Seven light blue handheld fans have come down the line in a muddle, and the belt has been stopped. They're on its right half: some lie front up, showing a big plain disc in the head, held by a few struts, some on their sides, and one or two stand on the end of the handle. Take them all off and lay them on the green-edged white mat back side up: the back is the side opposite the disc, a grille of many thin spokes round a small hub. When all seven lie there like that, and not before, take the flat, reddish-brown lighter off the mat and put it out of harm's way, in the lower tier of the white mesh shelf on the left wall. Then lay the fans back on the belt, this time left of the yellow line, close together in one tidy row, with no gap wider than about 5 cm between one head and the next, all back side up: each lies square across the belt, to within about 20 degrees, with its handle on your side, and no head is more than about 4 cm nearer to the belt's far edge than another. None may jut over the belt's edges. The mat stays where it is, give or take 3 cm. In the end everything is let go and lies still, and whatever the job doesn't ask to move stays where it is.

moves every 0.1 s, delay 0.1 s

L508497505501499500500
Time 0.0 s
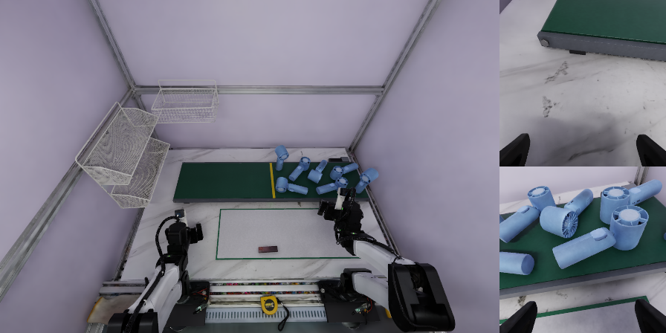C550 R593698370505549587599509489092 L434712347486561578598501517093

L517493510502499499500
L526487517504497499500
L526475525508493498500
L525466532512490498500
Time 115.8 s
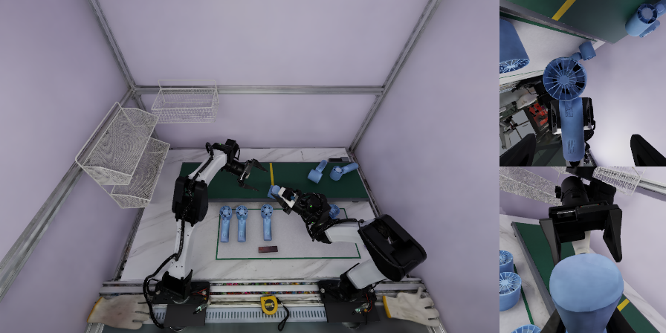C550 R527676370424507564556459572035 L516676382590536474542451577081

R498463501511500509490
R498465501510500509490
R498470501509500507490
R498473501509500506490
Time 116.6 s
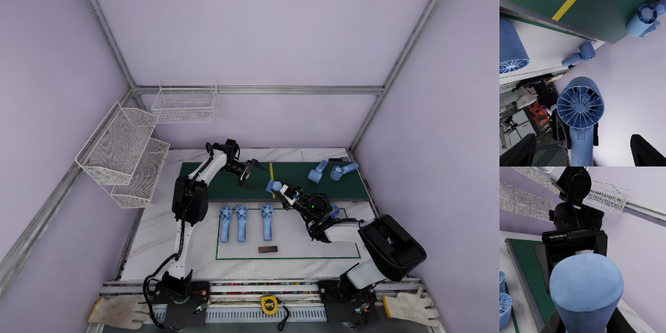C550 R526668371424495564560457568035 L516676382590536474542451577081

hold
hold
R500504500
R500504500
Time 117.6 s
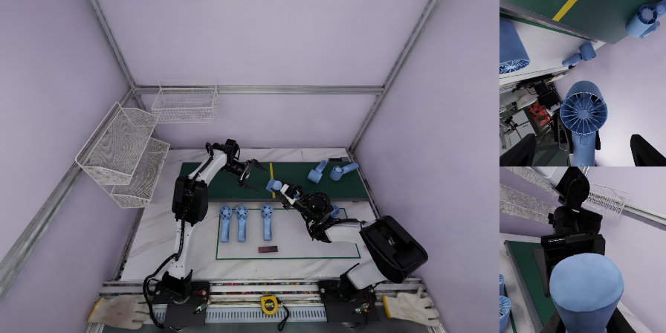C550 R526666371424494564560457567035 L516676382589537475542451577081

hold
hold
hold
L508501497500500500510
L516503493499499500510
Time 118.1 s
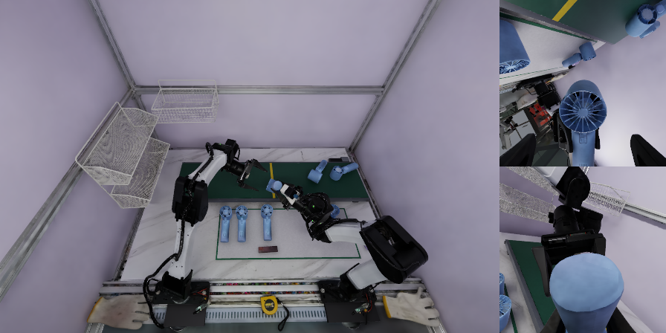C550 R526667371424495564560457568035 L516677382590537475542451577084

L522504492499499500506
L526503494
L524502499
L518503501
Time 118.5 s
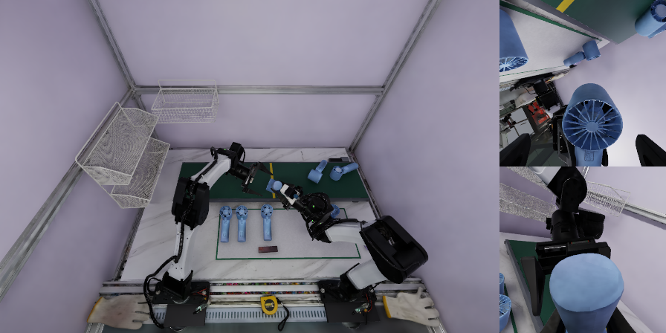C550 R526667371424495564560457568035 L521679378589537473542454578091

L512502503
L510501504
L510500503
L510500501
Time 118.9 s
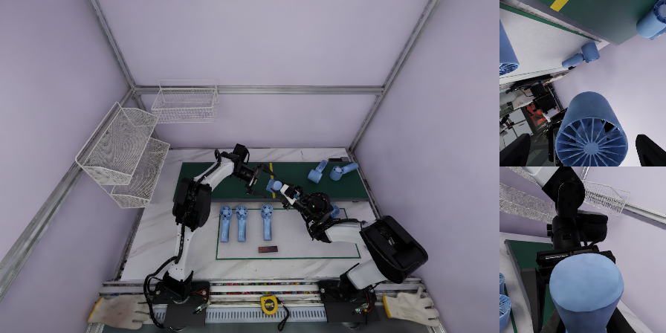C550 R526667371424495564560457568035 L525680378589537474542454579091

L511501499
L510500500
L508500501
L506500502
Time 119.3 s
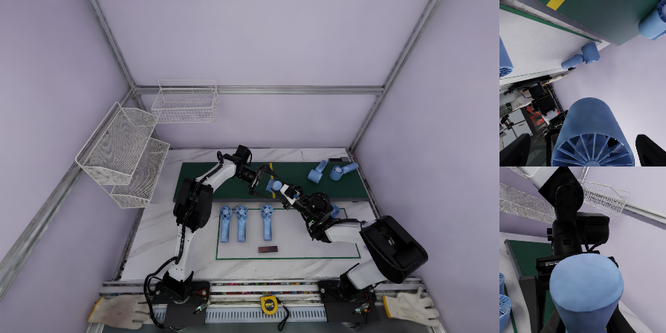C550 R526667371424495564560457568035 L527681377589537474542455579091

L504500502
L503499501
L503498501
L503498501
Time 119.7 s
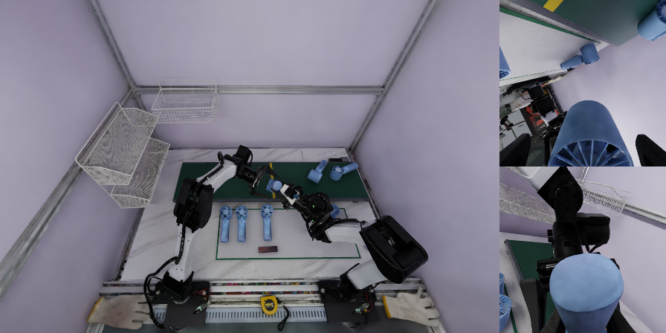C550 R526667371424495564560457568035 L528682377589537475541454579091

L503498500
L502498500
L501498501500500500460
L500499501500500500460
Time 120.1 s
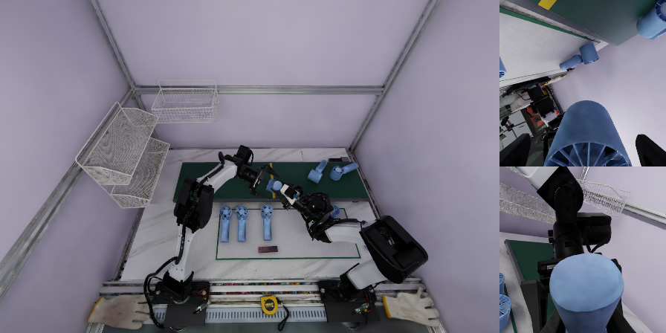C550 R526667371424495564560457568035 L529681377590537475541453578082

L500500501500500500466
L500500500499500500486
L500500500499500500487
L500500500499500500487
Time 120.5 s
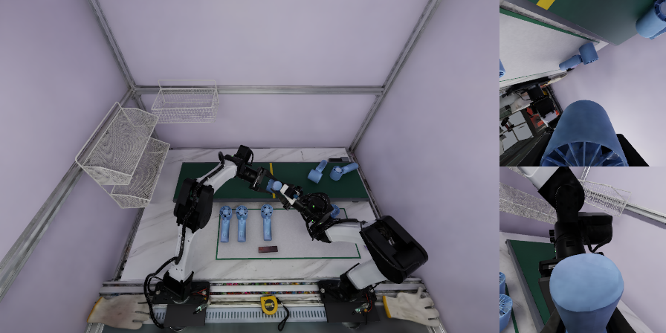C550 R526667370423495564559457568035 L529681378590537475541453578053

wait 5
R501500500500501501522
R501500500500501501522
R502501499500501500516
R502507498 L501499502
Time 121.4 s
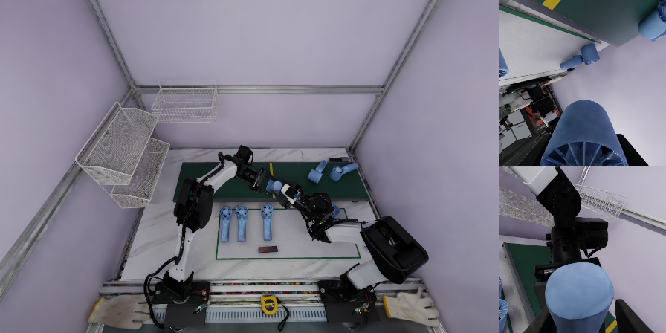C550 R526664371424492564561456566055 L529682377589537475541455579053

R511512491496500498500 L492497510503500500490
R519515483496500498500 L482497517504500500490
R526513490489503498500 L477498526511500503490
R528508502483506499500 L470506532516498506490
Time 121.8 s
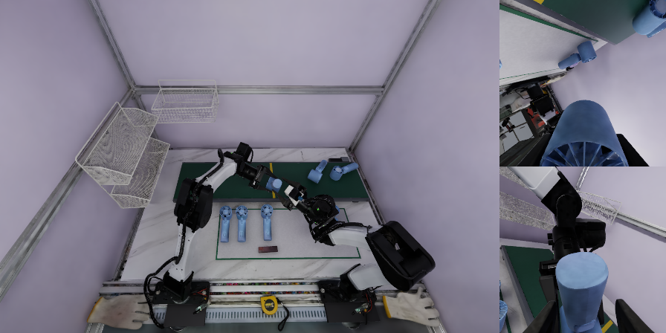C550 R530662368425489565562455564055 L528678380589538476541451577053

R523504516475508500500 L470511532520497510490
R518510526468509501500 L474512529523498511490
R514516533463511501500 L478510529525498512490
R515523536460513501500 L479508530526498511490
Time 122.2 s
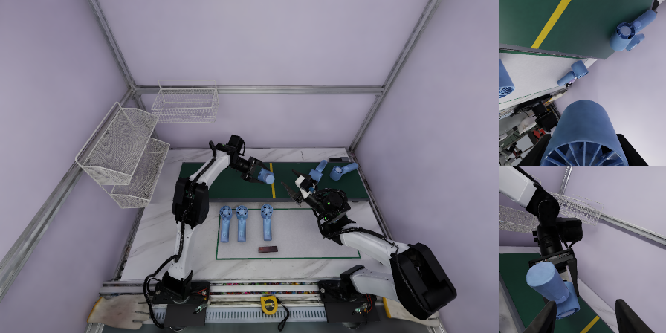C550 R537651372431490572569462561055 L519677389587548487543440568053

R516526536458513501507 L478506532527498511490
R517524535459514501507 L478500535530497511490
R517526535459515502508 L481496535532498511490
R516532534458515502505 L483491534533498512490
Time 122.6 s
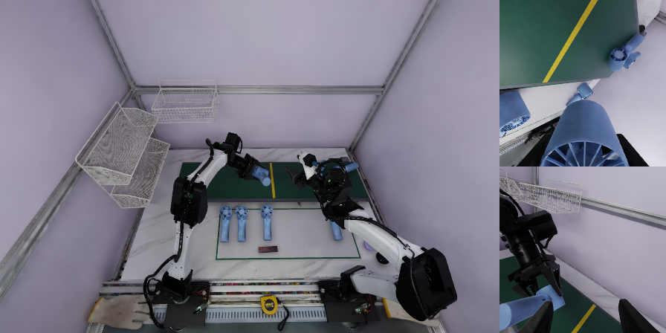C550 R541642383441505580578480559062 L514681396581559500549433556053

R517537532457515501507 L488490527533500513490
R519538529458516501505 L490490522533500515490
R520539525460516502508 L497495514531502517490
R521541522461517502506 L504498509529503519490
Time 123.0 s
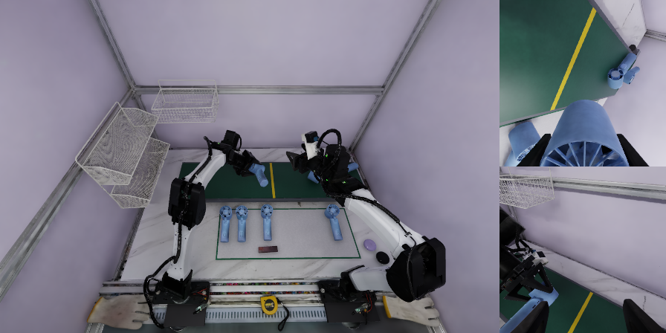C550 R545638395452525584587499550071 L510682403572567516557429540053

R522545518461518502508 L515501499527504522490
R523546516462518502505 L520504492525505524490
R523549510464518501507 L522504486521505524490
R523550507466517501505 L521503485518504523490
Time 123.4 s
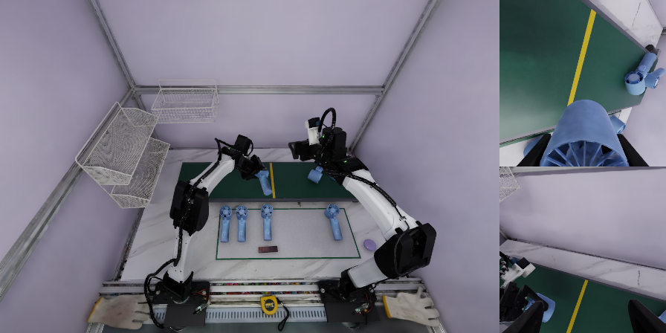C550 R550639404464543583593513534080 L517686398558578524574437524053

R520549501470515500500 L514502489515502519490
R519548499472514500500 L511504486512501519490
R519548498474514500500 L512505483510501519490
R519547499474515500500 L515506480509501520490
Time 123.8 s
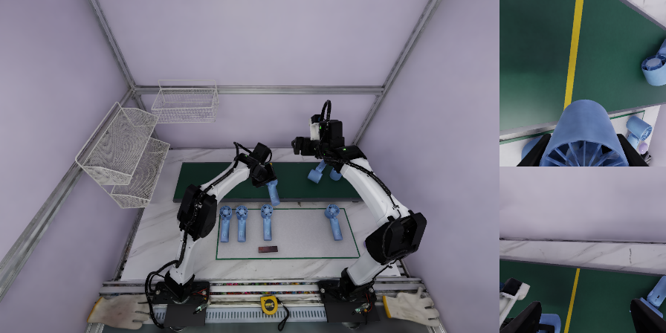C550 R555644407474557578597519518084 L526689390545585527586450514053

R515542497478511500500 L510502489508500514490
R516543495479511500500 L513504490507500514490
R517545493478512500500 L513512489506499516490
R519546495477514499500 L515518486505499519490
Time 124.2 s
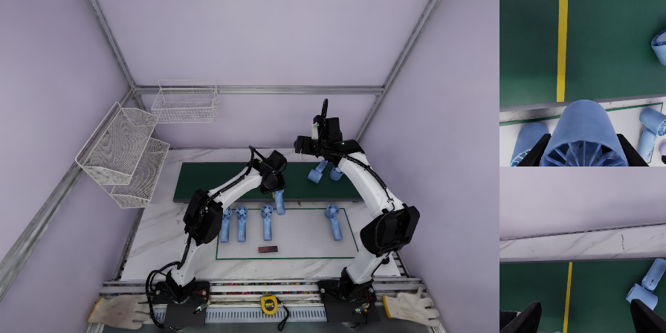C550 R559649408482566573598522505084 L533689381535589528592462507053

R516542495480512499500 L511519489504499516490
R517546492479512499500 L511521484503499517490
R518548489479513499500 L509522484503499518490
R521549491478515499500 L512522483504499520490
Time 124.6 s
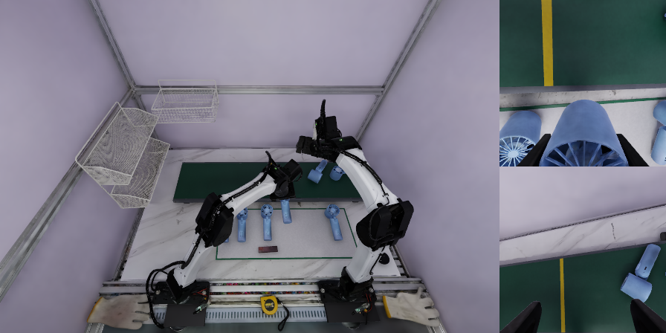C550 R563654409489573568597522493084 L540693373524593528596474504053

R517545491480512499500 L506520488504498517490
R519548489479513498500 L502526483504499518490
R521550487478515498500 L497531482504499519490
R521550487478515498500 L497530485505499518490
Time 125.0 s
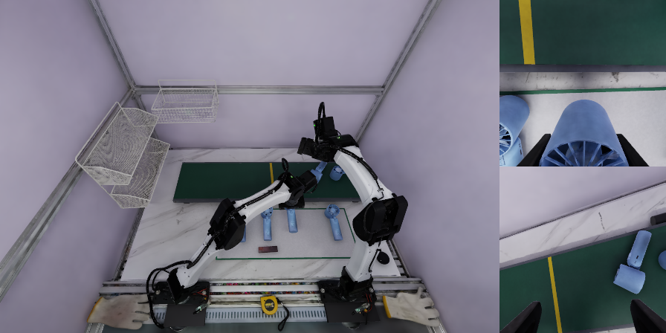C550 R567660410496579561596521480084 L546698365513595527599487501053

R526557486476518498500 L489531494505498514490
R529561485474520498500 L482529499505498510490
R523552484477517498500 L481522505505498507490
R522550483477516498500 L484509510507498504490
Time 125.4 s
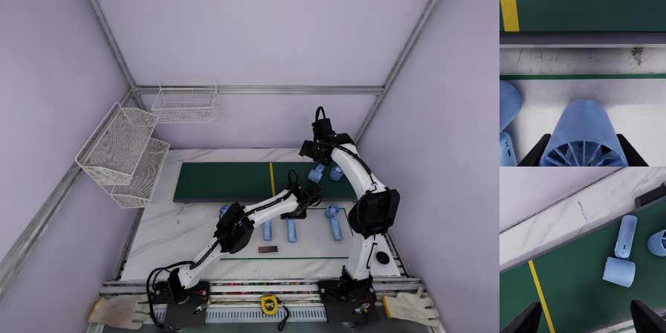C550 R572669411504586551591517463084 L546710358501597524600499500053

R520547480478515498500 L492493515509498500490
R520545481479514498500 L492491515509498500490
R520545480479513498500 L490493514508498501490
R517542480481510498500 L489494513507498502490
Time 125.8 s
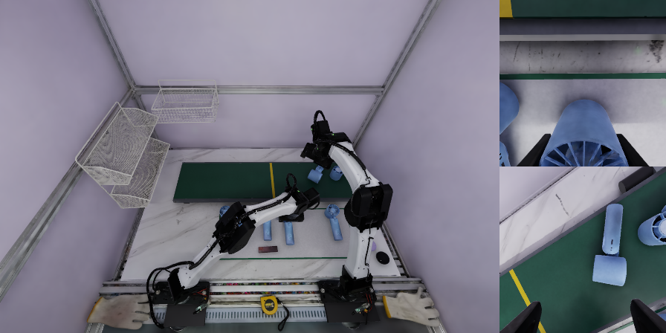C550 R577677411510590542586514451084 L545713358501597525600498500053

R514538481482508498500 L488493512507498502490
R512535481484506498500 L488494512507498503490
R511534482484506498500 L488494512507498503490
R511534481484505498500 L488494512507498503490
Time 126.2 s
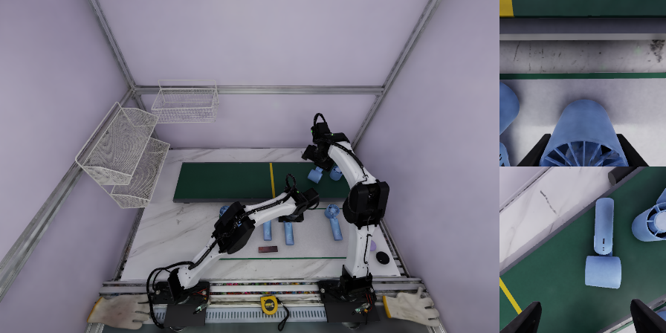C550 R579681411512592538583512446084 L545713358502597526600498500053

R511535481484505498500 L487495512506498503490
R511535481484505497500 L487495512506498503490
R510533481485505498500 L489495511506498503490
R508530481485504498500 L491495510505498503490
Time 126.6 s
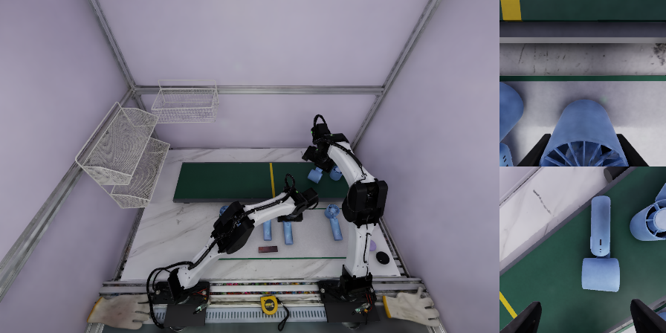C550 R580683411513593535582510443084 L544713359502596527600498501053

R508528480486503498500 L492495509505499502490
R508526480486503498500 L493495507504499502490
R507526480486503498500 L495496505503499501490
R507526480486503498500 L499497503
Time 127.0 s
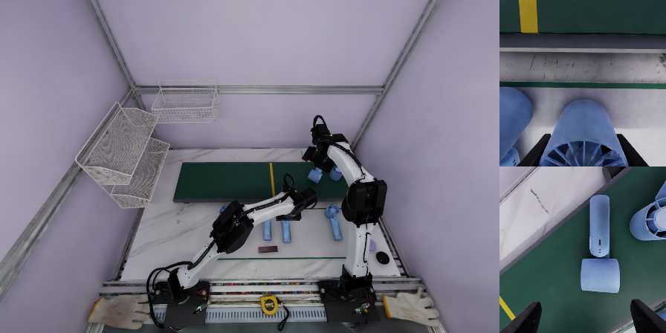C550 R580684411513593534581510442084 L542712361499595530600500502053

R507524481487502498500
R505517484490501498500
R503509487493501499500
R501505491495500499500
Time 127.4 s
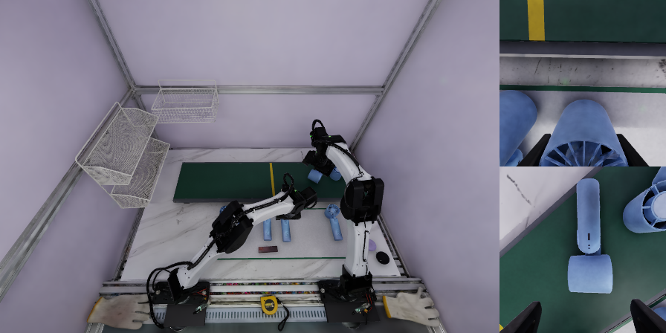C550 R582690409515595526580504440084 L541711361499595531600500503053

R500503494497500499500
R500503497
hold
hold
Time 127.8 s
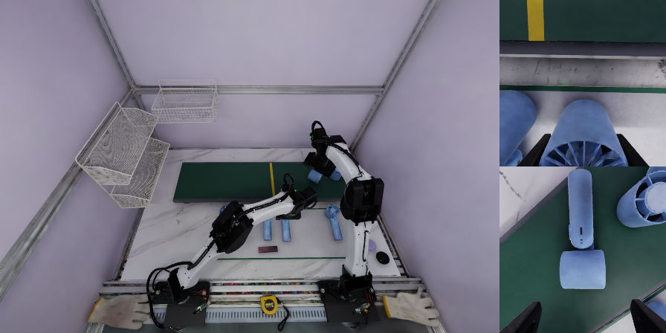C550 R582690407516596523580501440084 L541711361499595531600500503053

hold
hold
hold
hold
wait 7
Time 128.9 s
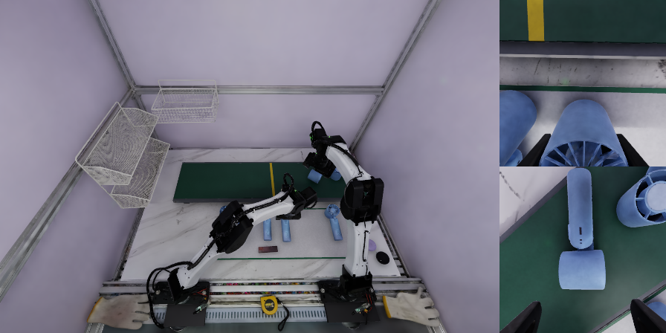C550 R582691407516596523580501440084 L541711361499595531600500503053

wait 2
R501509503 L500499499500500500517
R502518506 L500499499500500500517
R504530509 L500498499500500500513
R506538512 L499498499
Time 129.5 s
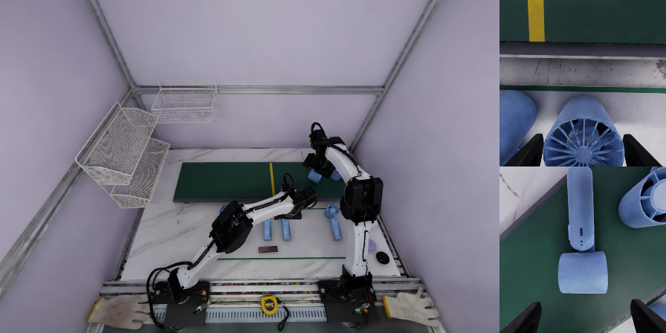C550 R582694407516596523580501440084 L542711362499595532600500503068

R507534513 L498489497
R507527513 L498478496
R505513512503499501500 L499464495
R503504509503499501500 L499453494
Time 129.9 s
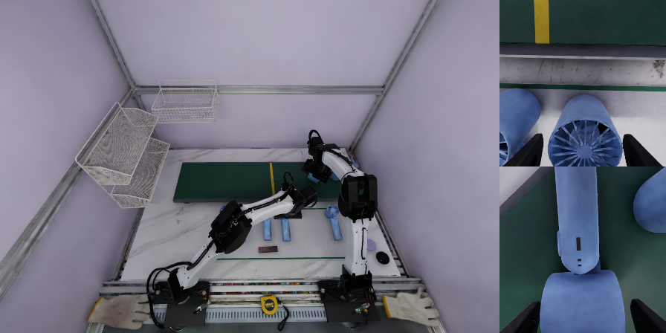C550 R584706409517596521579499439084 L541708361500595532600500503068

R502500506 L498452491
R501500504 L490456484501503502500
R502500502 L484461478502505504500
R502500501 L480465476503506505500
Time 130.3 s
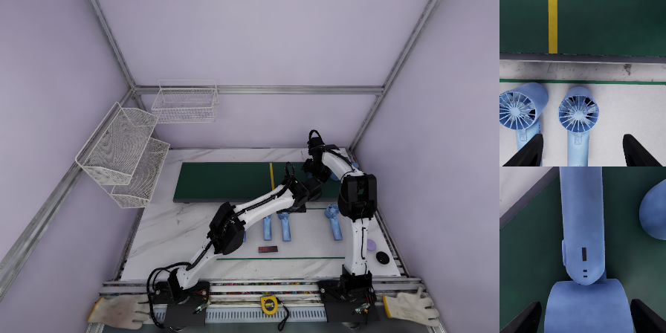C550 R584706411517596523579501439084 L542692360503594534600496502068

R502500501 L477472476507508506500
L473482475510510506500
L470489474513512506500
L474488477516513504500
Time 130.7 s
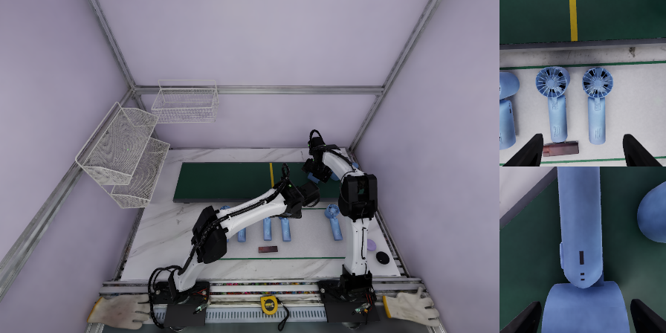C550 R585706411517596523579501439084 L533682350503592538600499495068

L487490489514510501500
R498500500500499501460 L489490491514510501500
R499499500500500500460 L486492488515511502500
R499499501500500500476 L481495484515511503500
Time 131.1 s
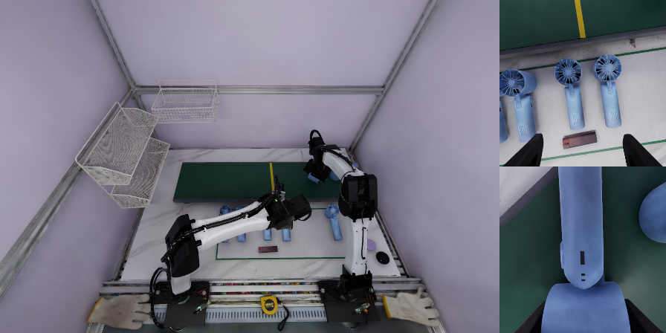C550 R585706411516596523580501440060 L525678342507587548599500484068

R499499501500500500487 L483490483515510502500
R500499501500500500487 L488488489514508501500
R500499501500500500487 L490492493513507502500
L491497495511506503500
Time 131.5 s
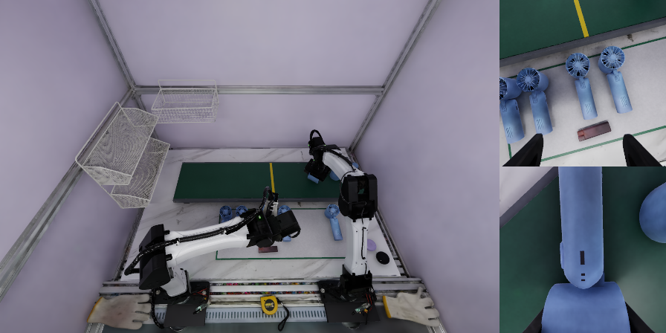C550 R585706411516596523580501440056 L518674334513581557597502474068

L493499496510505504500
L495499498508504503500
L497499498507503503500
L499501501506502503500
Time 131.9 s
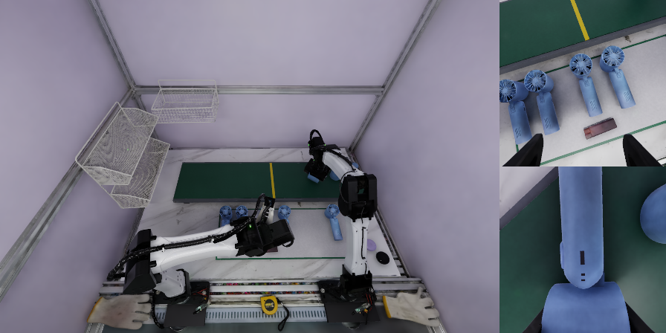C550 R585706411516596523580501440056 L515673331516577561595504470068

L498503502506502503500
L497506502507503504500
L495507502508504504500
L497505502507504503500
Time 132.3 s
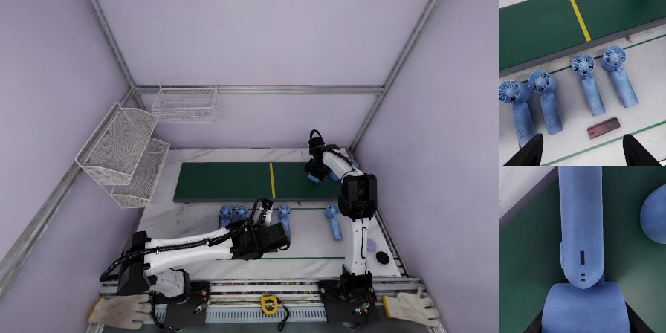C550 R585706411516596523580501440056 L513673330517575564595505468068

L501503503506503502500
L504501504505502502500
L505502504504501503500
L504503504504501503500
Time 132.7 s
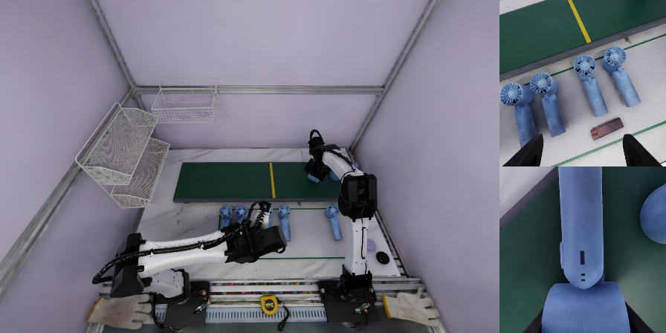C550 R585706411516596523580501440056 L511673330519573565594506466068

L504504503503501503500
L503504503502501503500
L502505502501500503500
L501505501
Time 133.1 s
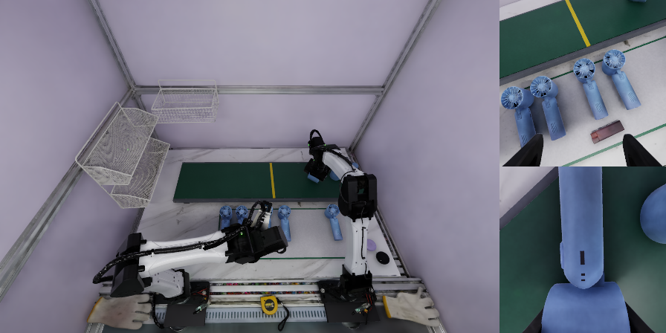C550 R585706411516596523580501440056 L512673331519572567594507466068

L501503501
hold
hold
hold
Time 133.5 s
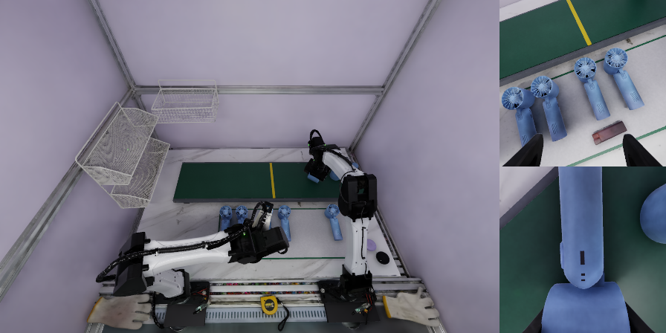C550 R585706411516596523580501440056 L512674331518572567593509466068

R499488499
R499476498
R497462499502497500490
R495454500504495500490
R494455498505494500490
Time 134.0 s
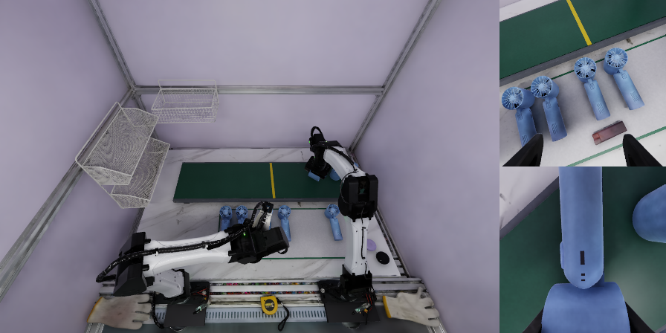C550 R584701411515596522580501441056 L512674331518572567593509466068

R489456499508488500490
R485454500513482500490
R482452503517477500490
R479454506520475500490
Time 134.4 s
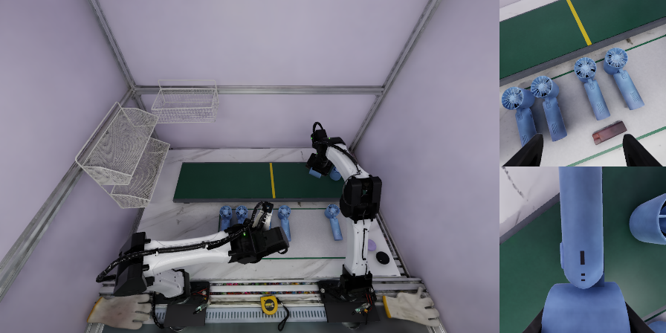C550 R583694410513596525586502449056 L512674331518572567593509466068

R477458512522474501490
R477463515522473501490
R477465516522473501490
R477464517523473501490
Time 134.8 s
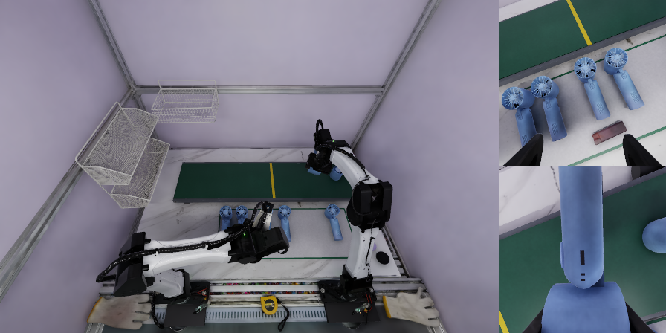C550 R579688409504593538596507472056 L512674331518572567593509466068

R476462517525472501490
R476460517526472502490
R476459517526472502490
R476458517527472503490
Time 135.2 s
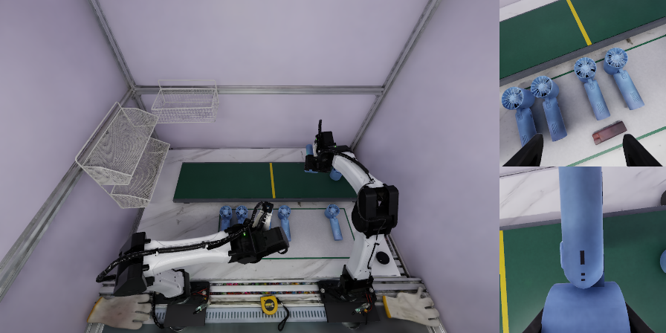C550 R574686410493588547599510497056 L512674331518572567593509466068

R476458516527472503490
R477458515527472503490
R478457514528473503490
R478456513529473503490
